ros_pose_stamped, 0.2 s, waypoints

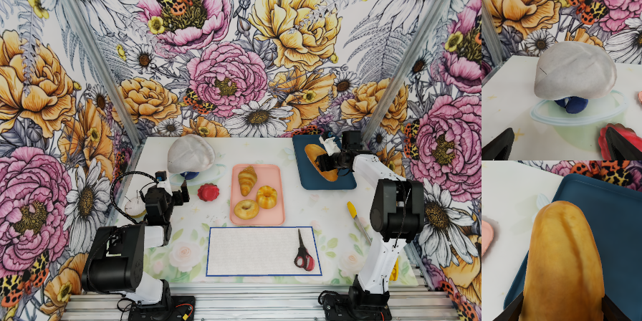R 520 -292 109, 61 23 -75, 35 -94 0, 62. L 399 319 120, 96 1 -27, 3 -100 6, 93. Camera -131 53 886, 65 0 -76, 0 -100 -1
right_pose: {position: {x: 0.5201, y: -0.2917, z: 0.1090}, orientation: {x: -0.921, y: -0.168, z: -0.345, w: 0.064}}
right_gripper: {position: 0.0624}
left_pose: {position: {x: 0.3986, y: 0.3193, z: 0.1201}, orientation: {x: 0.796, y: 0.028, z: 0.604, w: 0.017}}
left_gripper: {position: 0.0930}

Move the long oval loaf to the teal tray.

right_pose: {position: {x: 0.5461, y: -0.3202, z: 0.1164}, orientation: {x: -0.926, y: -0.119, z: -0.356, w: 0.044}}
right_gripper: {position: 0.0573}
